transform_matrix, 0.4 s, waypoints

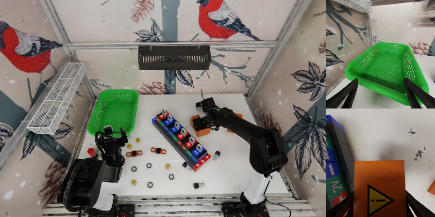R 424 -154 93, 42 13 -90, 31 -95 0, 72. L 354 340 135, 94 32 -11, 32 -95 -2, 90. Camera -111 72 887, 64 -1 -77, -2 -100 0
right matrix: 0.854 0.311 0.417 0.424 0.281 -0.950 0.133 -0.154 0.438 0.004 -0.899 0.093; gripper: 0.072
left matrix: 0.115 0.322 0.940 0.354 0.018 -0.946 0.323 0.340 0.993 -0.020 -0.115 0.135; gripper: 0.090

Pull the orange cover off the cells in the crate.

right matrix: 0.835 0.256 0.488 0.430 0.222 -0.967 0.128 -0.174 0.504 0.001 -0.863 0.078; gripper: 0.031
left matrix: 0.115 0.323 0.940 0.354 0.018 -0.946 0.323 0.340 0.993 -0.020 -0.115 0.135
